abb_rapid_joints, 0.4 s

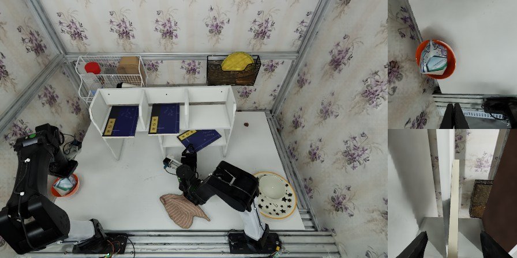R joints 53 115 42 67 60 -86, 361 -51 127, 99 -10 -3, 3 2 100, 62. L joints 26 79 75 -79 -11 39, 207 440 183, 4 23 -97, -20 -95 -24, 0. Camera -138 -65 864, 65 0 -76, 0 -100 0
T_ROB_R: MoveAbsJ [53.3,115.5,42.3,67.1,59.7,-86.4], vmax, fine, tool0;
T_ROB_R: g_MoveTo 62.1;
T_ROB_L: MoveAbsJ [25.7,78.9,75.2,-78.8,-11.1,38.5], vmax, fine, tool0;
T_ROB_L: g_MoveTo 0.0;

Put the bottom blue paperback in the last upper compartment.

T_ROB_R: MoveAbsJ [53.8,114.4,40.1,68.7,58.1,-87.0], vmax, fine, tool0;
T_ROB_R: g_MoveTo 0.0;
